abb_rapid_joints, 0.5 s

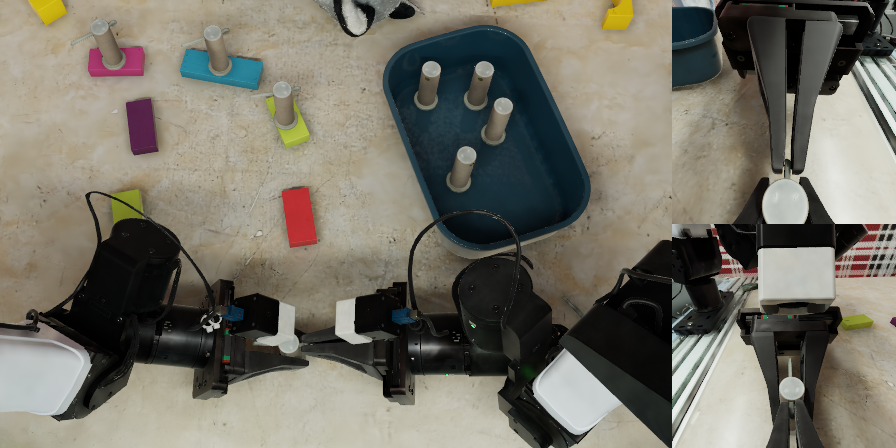R joints 43 110 18 74 -44 -13, 180 21 65, 4 98 -21, 100 -4 0, 3. L joints -30 96 18 32 53 38, 182 44 36, -2 -91 -42, -100 2 1, 20. Camera -2 0 853, 36 0 -93, 0 -100 0
T_ROB_R: MoveAbsJ [42.7,110.3,18.3,74.2,-43.7,-13.3], vmax, fine, tool0;
T_ROB_R: g_MoveTo 3.1;
T_ROB_L: MoveAbsJ [-29.8,95.5,18.3,32.4,52.6,38.3], vmax, fine, tool0;
T_ROB_L: g_MoveTo 19.7;

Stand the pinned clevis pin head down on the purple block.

T_ROB_R: MoveAbsJ [42.8,110.9,19.1,74.1,-44.1,-13.3], vmax, fine, tool0;
T_ROB_R: g_MoveTo 0.0;
T_ROB_L: g_MoveTo 0.0;
